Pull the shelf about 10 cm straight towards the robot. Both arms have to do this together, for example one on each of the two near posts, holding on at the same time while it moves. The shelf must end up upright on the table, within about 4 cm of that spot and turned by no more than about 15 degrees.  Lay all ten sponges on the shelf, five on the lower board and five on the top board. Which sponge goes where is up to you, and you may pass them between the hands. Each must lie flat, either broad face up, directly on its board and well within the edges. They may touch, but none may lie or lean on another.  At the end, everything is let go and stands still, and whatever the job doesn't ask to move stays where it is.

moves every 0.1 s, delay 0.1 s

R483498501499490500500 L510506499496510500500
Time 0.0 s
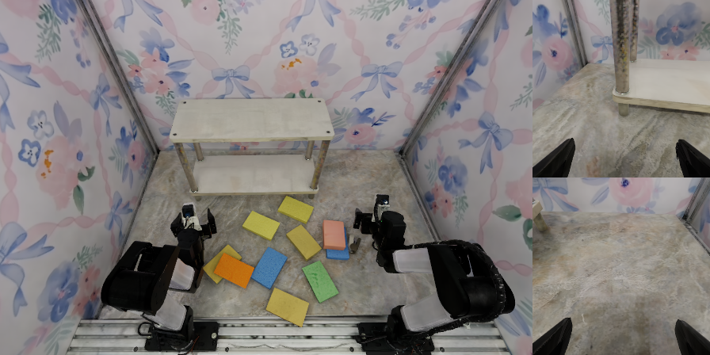C551 R598701376511542590599494491092 L440693369479519596598501521092

R465496502498479500500 L521512499491521500500
R448495502497469501500 L530513498488531500500
R436491503497462501500 L536513497487538500500
R428493502497457502500 L542514495486543500500
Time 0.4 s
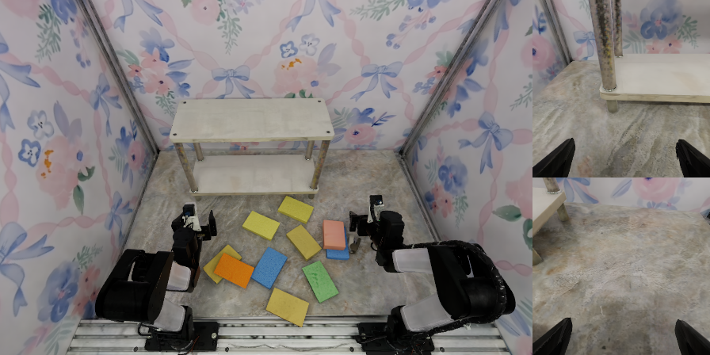C551 R590703376495546589599494508092 L444694368494525597600501506092

R424499499495454502500 L546514493485546500500
R422502496494453502500 L547516490485548500500
R422506494493452502500 L547518487484548501500
R425506493493454501500 L546517485485548502500
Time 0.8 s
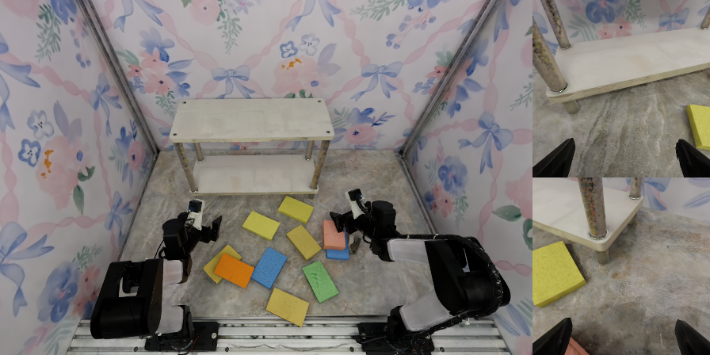C551 R569701378459549577588497548092 L453696369531536588595500467092

R429506493494455501500 L546516483485548503500
R437506493495460501500 L547514480486548503500
R444506494495464501500 L547513478487548504500
R461503497497474501500 L546512475487548505500
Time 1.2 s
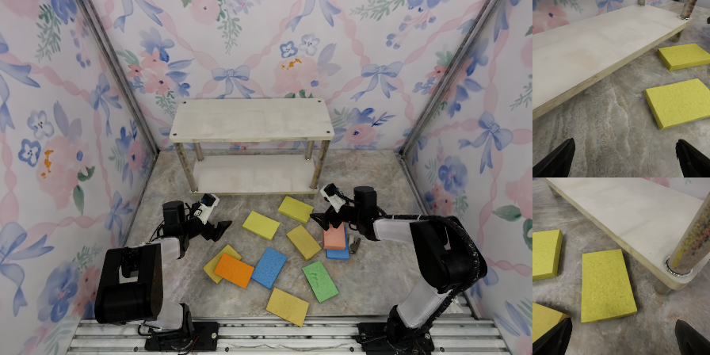C551 R549702380433551553561500579092 L465698370561547563572498431092

R474500501499483500500 L545510473488548505500
R487499501500490501500 L541507472489547506500
R492499501500495501500 L538506471489547506500
R494500499499496501500 L533506470490547509500
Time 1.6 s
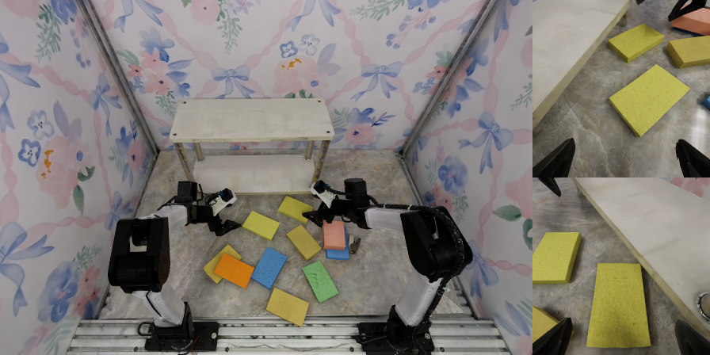C551 R542702381426552543549499587092 L477700370577558528535498407092

R494500498499497501500 L528507470490546510500
R494500498499497501500 L523506472492544510500
R494499498499497501500 L519506474492542511500
R494500498499497501500 L516505477494537510500
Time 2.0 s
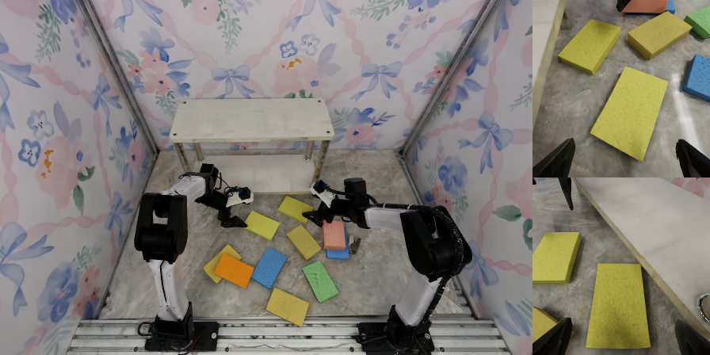C551 R542702382426552542549499587092 L488702371574567495492501400092

R495500498499497501500 L513503480494532508500
R495500498499497501500 L509501485496522505500
R497500498 L507499493497513502500
R498500498 L503499490495507501500
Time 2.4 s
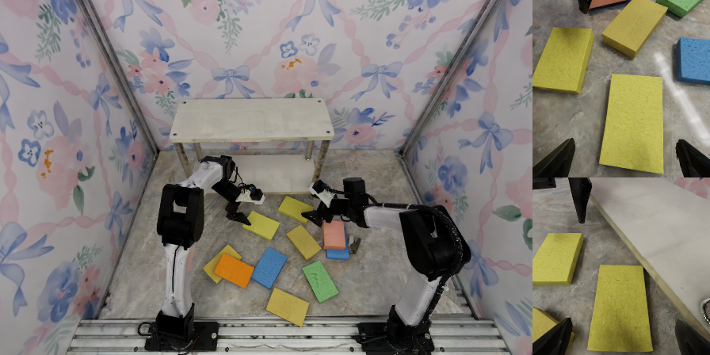C551 R541702381425551541547500588092 L494703373565573478464504407092

L501499489494504501500
L500501486492503501500
L500502486492502501500
L500502487492502501500
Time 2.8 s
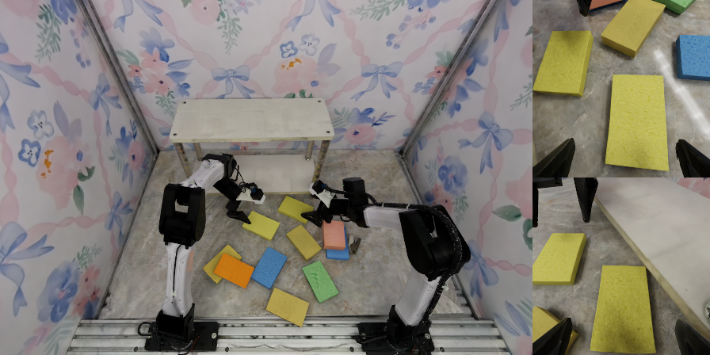C551 R540702381424551540546500589092 L494702373564573477461506408092

L501501487492502501500
L500501488493502501500
L500500490495501501500
L500499493496500500500
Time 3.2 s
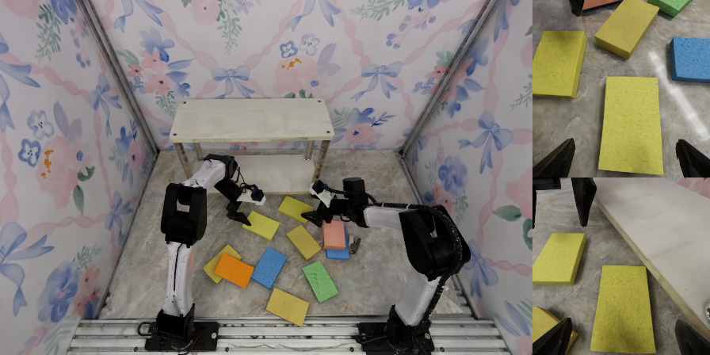C551 R540702381424551540546500589092 L494703371563573473460501409092

L500499497
hold
hold
hold
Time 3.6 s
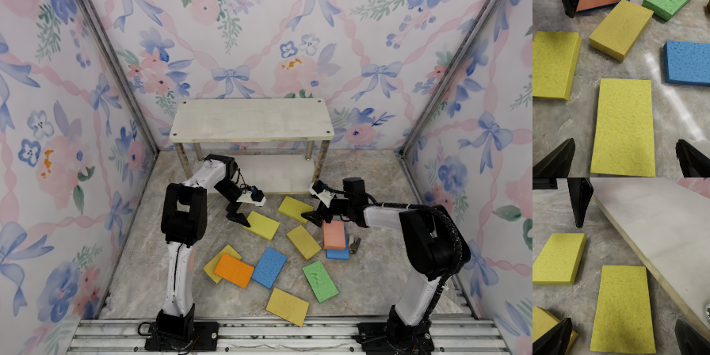C551 R540702381424551540546500589092 L494702370563572471459498409092

hold
L509515502502500499500
L517530502504500498500
L523537496503501498500
L526538492501501498500
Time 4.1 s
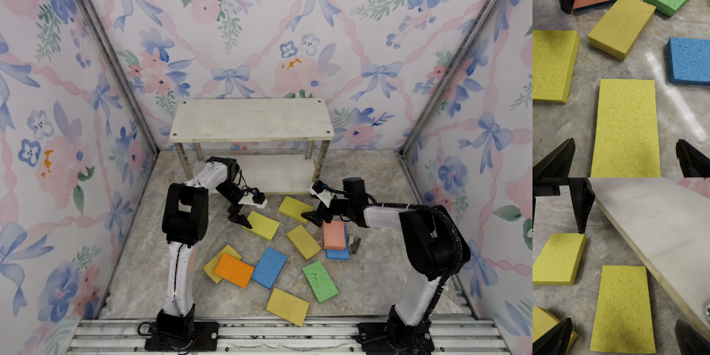C551 R540702381424551540546500589092 L496707369562572471458500409092

R500500501 L521529495500500497500
R501499502501501500500 L515521498500498497500
R498511508502504498500 L508516500500497497494
R494523515502506496500 L504514500500498498494
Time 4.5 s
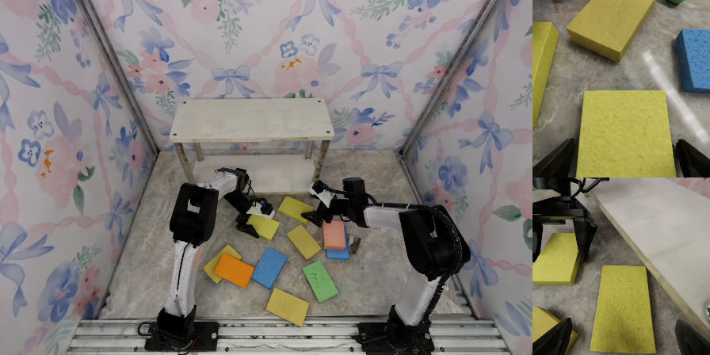C551 R540702381424551540546500589092 L502716366562572468456499410091

R491534515500507494500 L502512500499498498481
R491535513498507493500 L500513498498498500484
R494524512500506495495 L499514496498499501469
R496515512502504497495 L498516496498499502477
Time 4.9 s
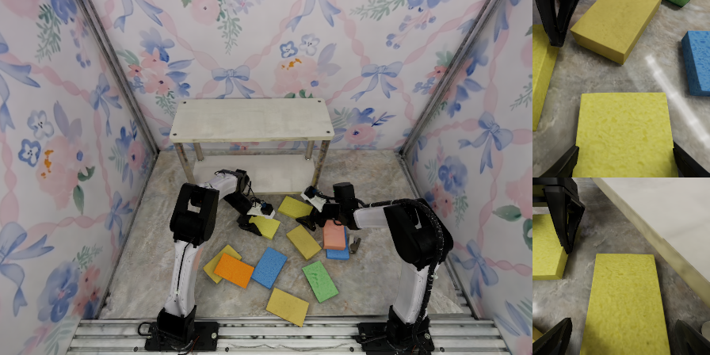C551 R536713382428557539548500588091 L503716366564570469457500410067

R500513508501504499494 L497495495498499502486
R502515503500503499500 L497475495498499503486
R503514500499503499485 L497463496498499503486
R505518497498503498487 L498452499
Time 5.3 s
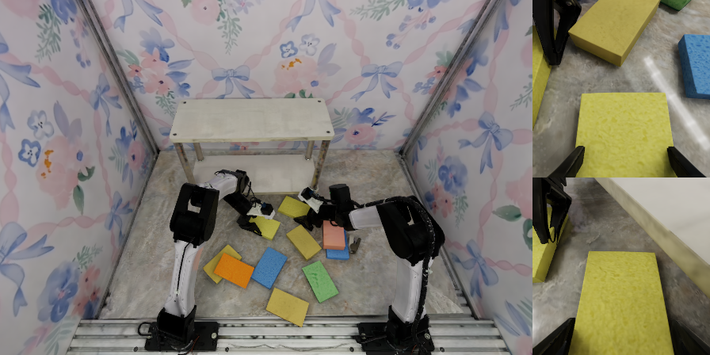C551 R535716384428557541548498588081 L503715365564569467457498410063

R506521494496503497471 L495451510503490500490
R508524491494503496478 L490456516505481498490
R509505491493503495487 L485461520504472496490
R509485491493503495486 L481465527504465495490
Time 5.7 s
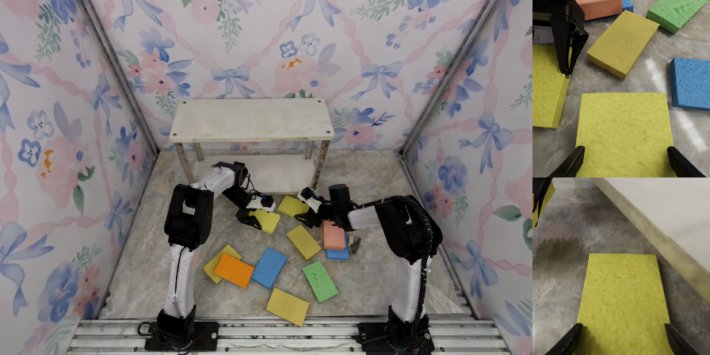C551 R534716385427555541548497588063 L502705366566570473464498407063

R508482489493499496486 L477466533505459493490
R506479490496494498490 L475466535506456493490
R505468468496488500490 L471466535507453493490
R503457441494484501490 L467467538508452494490
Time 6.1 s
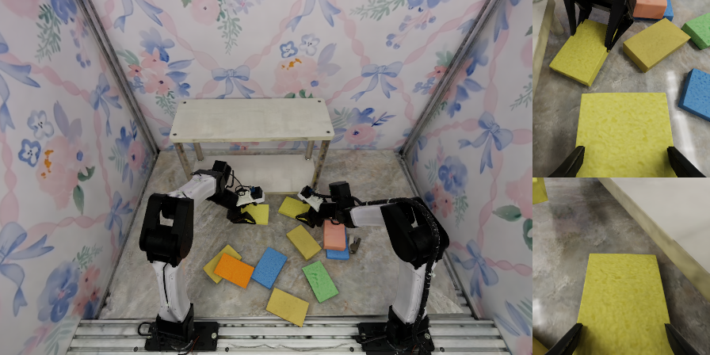C551 R535714382428560536545501589064 L493699370572569499501497400063

R504433434495489504490 L463470538509451494490
R503420438496494506490 L460471539509450494490
R505413458499505507490 L457472538509449494490
R506412472500513507490 L455471538510449494490
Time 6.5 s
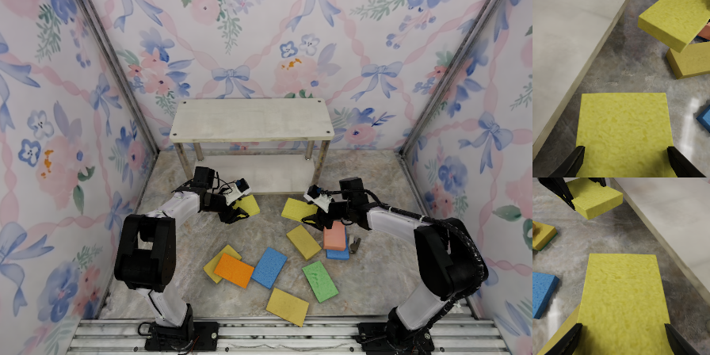C551 R536691367423556530537501593063 L483695374567567530545496411063

R508414482499522507490 L455472536511449495490
R512414493499529507490 L455473534512449496490
R514411504501535508490 L455475532512448496490
R518409512503539508490 L455475531513448497490
